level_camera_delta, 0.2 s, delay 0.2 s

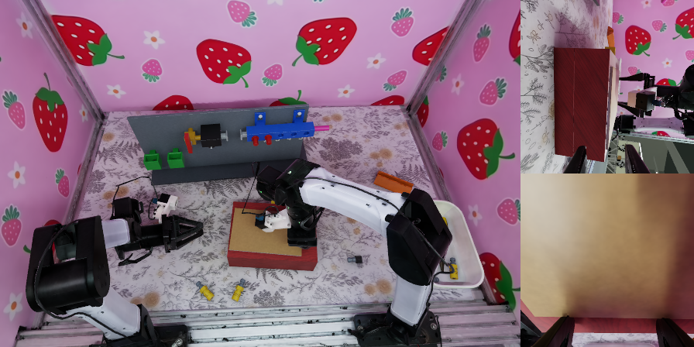R 124 782 325, 22 98 -2, 9 0 100, 70. L -156 783 334, 96 18 24, 18 -98 4, 30. Camera 874, 1 84 55, 100 -1 0

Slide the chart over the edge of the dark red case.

R462500504501502505501 L500500500500500500501
